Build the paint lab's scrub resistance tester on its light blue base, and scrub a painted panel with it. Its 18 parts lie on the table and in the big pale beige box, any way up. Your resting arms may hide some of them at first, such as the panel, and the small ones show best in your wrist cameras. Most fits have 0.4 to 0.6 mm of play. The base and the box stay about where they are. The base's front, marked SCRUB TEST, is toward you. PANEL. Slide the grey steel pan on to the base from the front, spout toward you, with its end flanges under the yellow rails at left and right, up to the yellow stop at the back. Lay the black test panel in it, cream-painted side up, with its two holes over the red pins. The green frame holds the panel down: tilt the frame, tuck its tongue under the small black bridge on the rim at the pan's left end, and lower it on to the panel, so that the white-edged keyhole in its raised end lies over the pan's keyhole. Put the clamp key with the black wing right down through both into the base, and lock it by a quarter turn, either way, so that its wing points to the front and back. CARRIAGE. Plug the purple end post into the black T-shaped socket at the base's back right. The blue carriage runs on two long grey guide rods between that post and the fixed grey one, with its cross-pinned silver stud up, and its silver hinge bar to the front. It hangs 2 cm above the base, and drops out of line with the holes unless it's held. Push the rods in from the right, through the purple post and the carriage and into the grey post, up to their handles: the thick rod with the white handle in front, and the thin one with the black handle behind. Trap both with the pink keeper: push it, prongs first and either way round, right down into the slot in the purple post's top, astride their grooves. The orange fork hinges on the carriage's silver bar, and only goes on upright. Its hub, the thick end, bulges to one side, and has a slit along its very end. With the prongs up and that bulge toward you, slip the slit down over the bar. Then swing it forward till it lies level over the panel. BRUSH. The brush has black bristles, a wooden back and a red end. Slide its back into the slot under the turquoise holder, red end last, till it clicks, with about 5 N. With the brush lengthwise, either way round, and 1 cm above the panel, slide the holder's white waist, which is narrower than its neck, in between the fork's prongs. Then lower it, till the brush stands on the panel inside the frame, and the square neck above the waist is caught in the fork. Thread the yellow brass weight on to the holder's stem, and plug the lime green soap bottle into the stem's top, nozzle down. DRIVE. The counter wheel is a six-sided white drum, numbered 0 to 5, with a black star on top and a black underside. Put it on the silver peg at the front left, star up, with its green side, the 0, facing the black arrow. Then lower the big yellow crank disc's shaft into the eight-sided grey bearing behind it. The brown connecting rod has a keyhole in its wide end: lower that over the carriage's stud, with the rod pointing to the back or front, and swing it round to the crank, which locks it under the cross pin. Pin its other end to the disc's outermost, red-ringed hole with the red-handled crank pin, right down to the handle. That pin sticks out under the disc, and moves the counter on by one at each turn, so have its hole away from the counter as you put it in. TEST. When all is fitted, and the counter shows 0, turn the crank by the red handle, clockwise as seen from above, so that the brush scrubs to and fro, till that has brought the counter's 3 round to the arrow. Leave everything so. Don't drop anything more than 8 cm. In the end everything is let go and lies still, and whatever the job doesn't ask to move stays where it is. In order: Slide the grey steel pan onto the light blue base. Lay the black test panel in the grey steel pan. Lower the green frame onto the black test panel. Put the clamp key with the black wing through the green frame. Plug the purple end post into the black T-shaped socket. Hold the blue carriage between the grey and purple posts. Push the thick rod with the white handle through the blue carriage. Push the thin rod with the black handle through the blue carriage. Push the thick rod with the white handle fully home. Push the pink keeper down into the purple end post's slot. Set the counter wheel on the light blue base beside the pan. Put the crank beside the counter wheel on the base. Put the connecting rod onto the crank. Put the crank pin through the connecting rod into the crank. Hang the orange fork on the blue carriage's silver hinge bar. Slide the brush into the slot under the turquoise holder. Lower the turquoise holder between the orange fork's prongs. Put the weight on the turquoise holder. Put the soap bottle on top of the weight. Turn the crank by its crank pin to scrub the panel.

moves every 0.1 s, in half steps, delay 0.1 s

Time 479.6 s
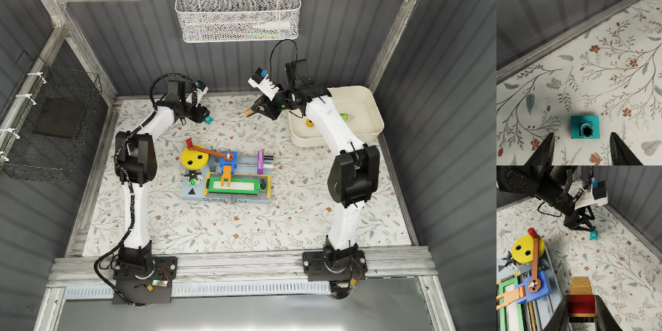C560 R496676408424555536546506589025 L443721444541571558581501442048

R498496501 L510526506
R498496501 L512526505
L510522506
R500496500 L510512506
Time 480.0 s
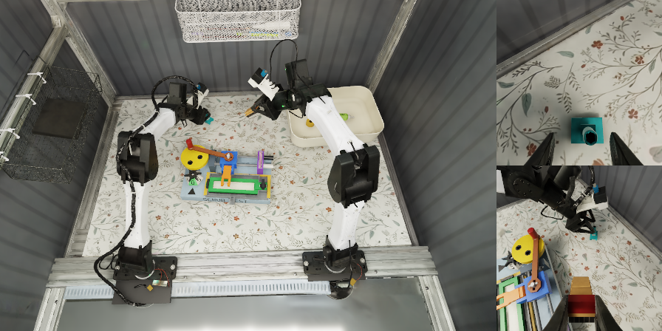C560 R496676408424555536546506589025 L443725445541571557581501442048

R500496500 L509506504
L509500504504498498494
L509498504504498498494
L510500502
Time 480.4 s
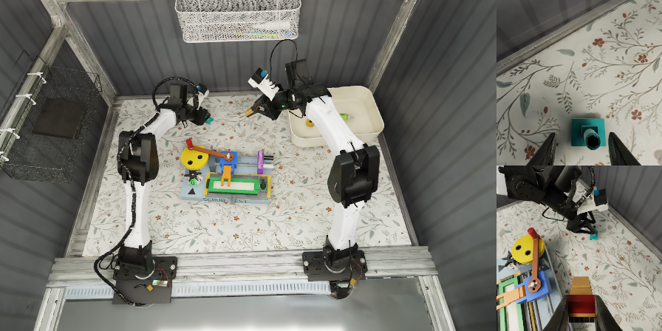C560 R496676408424555536546506589025 L443726446540571558581501442044

L509500500
L508502498
L505504497
L503506496497498499460
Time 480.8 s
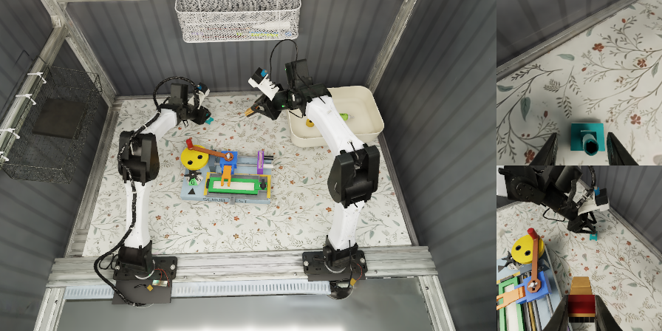C560 R496676408424555536546506589025 L444725446541570559582501442042

L500504496497498499460
L498504496498500501480
L498502496498500501490
L498502496498500501490
